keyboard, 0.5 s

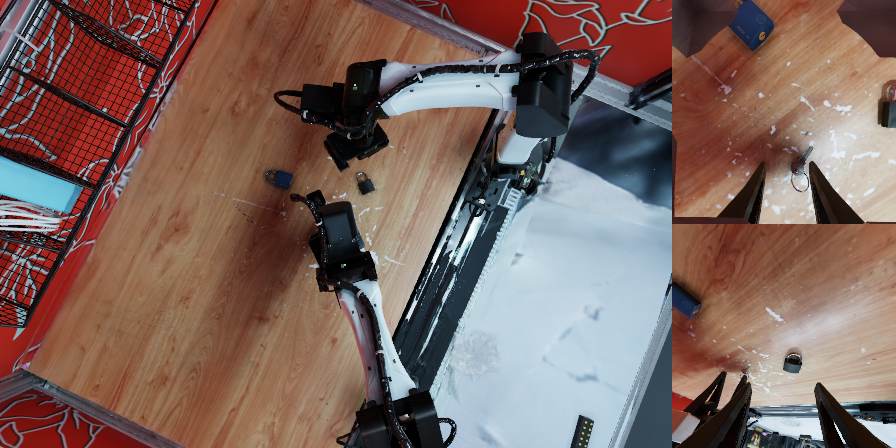R 42 790 199, -1 97 -26, 85 14 50, 63. L -11 843 48, -19 93 33, 90 3 44, 45. Camera 872, 0 100 8, 100 0 0

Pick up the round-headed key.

L> f11 s2 k1 x1
